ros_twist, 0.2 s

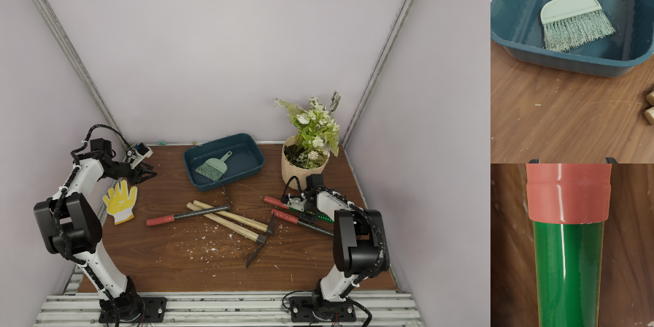R 338 -307 20, 30 0 -95, 88 -38 28, 22. L 441 306 172, 44 -62 -65, -81 -58 1, 35. Camera -127 -70 883, 65 1 -76, 0 -100 -1

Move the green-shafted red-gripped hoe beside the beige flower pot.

right_twist: {linear: {x: -0.002, y: 0.001, z: 0.002}, angular: {x: 0.01, y: 0.01, z: 0.00}}
right_gripper: {position: 0.000}
left_twist: {linear: {x: 0.000, y: 0.000, z: 0.000}, angular: {x: 0.00, y: 0.00, z: 0.00}}
left_gripper: {position: 0.036}
